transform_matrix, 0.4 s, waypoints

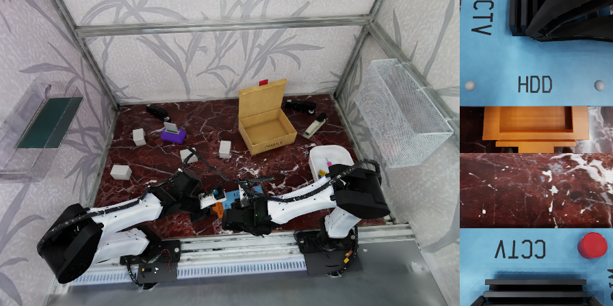R 142 -30 50, 69 11 -71, 16 -99 0, 64. L 129 89 37, 9 -61 -78, -99 -16 1, 33. Camera -199 32 872, 57 -2 -82, -6 -100 -2
right matrix: 0.703 0.163 0.692 0.142 0.118 -0.987 0.112 -0.030 0.701 0.002 -0.713 0.050; gripper: 0.064
left matrix: 0.128 -0.987 0.092 0.129 -0.774 -0.158 -0.613 0.089 0.620 0.007 -0.785 0.037; gripper: 0.033

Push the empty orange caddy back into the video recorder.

right gripper: 0.022
left matrix: 0.102 -0.987 0.125 0.128 -0.641 -0.161 -0.751 0.093 0.761 -0.004 -0.649 0.029
